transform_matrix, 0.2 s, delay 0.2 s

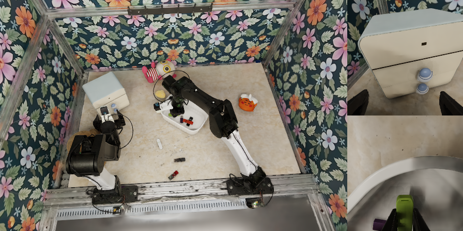R 392 18 34, -4 17 -98, 99 10 -3, 18. L 371 351 101, 93 29 -23, 28 -96 -8, 92. Camera -151 41 994, 49 -2 -87, -6 -100 -1
right matrix: -0.091 0.995 -0.043 0.392 0.981 0.097 0.170 0.018 0.174 -0.027 -0.984 0.034; gripper: 0.018
left matrix: 0.242 0.279 0.929 0.371 -0.013 -0.957 0.291 0.351 0.970 -0.082 -0.228 0.101; gripper: 0.092

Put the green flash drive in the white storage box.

right matrix: -0.055 0.998 -0.030 0.395 0.973 0.060 0.222 0.022 0.223 -0.017 -0.975 0.028; gripper: 0.000
